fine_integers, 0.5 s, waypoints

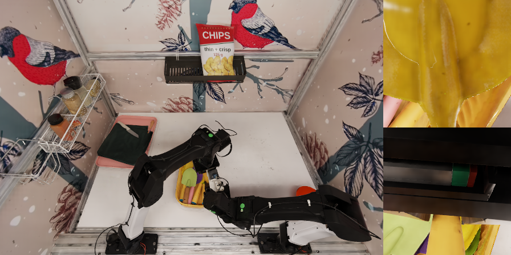R 203 -10 131, 83 28 -48, 33 -94 2, 25. L 259 9 128, 5 3 -100, 28 -96 -2, 20. Camera -130 61 874, 65 0 -76, 0 -100 -1
20285,-1024,13065,-25325,-4475,-15132,2494,25925,930,12833,-30852,-4416,-890,2032

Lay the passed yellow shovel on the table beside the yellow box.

20233,-957,13013,-25318,-4511,-15064,0,26159,792,13845,-30848,-4418,-1074,3538
